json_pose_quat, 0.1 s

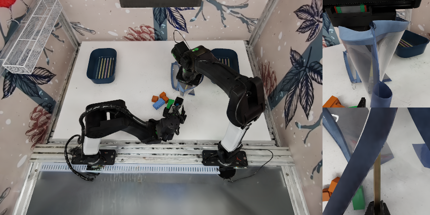R 328 -141 161, 28 -7 -96, -39 -92 -5, 6. L 232 -100 137, 93 -34 -12, -36 -93 -9, 14. Camera -198 -36 882, 47 3 -88, 1 -100 -2
{"right": {"position": [0.328, -0.141, 0.161], "rotation": [0.005, 0.970, -0.198, 0.143], "gripper": 0.006}, "left": {"position": [0.232, -0.100, 0.137], "rotation": [0.087, 0.729, -0.165, 0.658], "gripper": 0.014}}

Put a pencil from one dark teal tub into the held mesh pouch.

{"right": {"position": [0.327, -0.144, 0.160], "gripper": 0.019}, "left": {"rotation": [0.088, 0.729, -0.166, 0.658], "gripper": 0.000}}
